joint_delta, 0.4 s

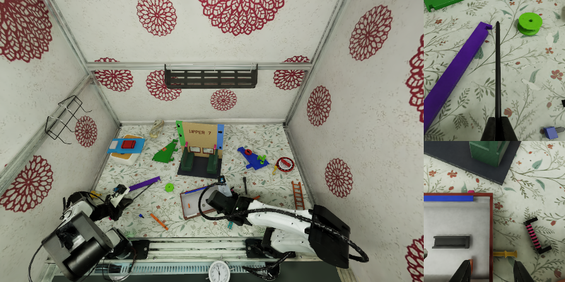R joints 61 69 33 -29 30 39, 198 -119 82, 64 11 -76, 24 -97 7, 38. L joints 47 66 23 -45 49 88, 187 322 60, 57 -50 -66, -67 -75 -1, 5. Camera -130 -64 879, 64 0 -77, -1 -100 0

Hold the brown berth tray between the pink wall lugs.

R459557473607475446499 L500500500500500500495
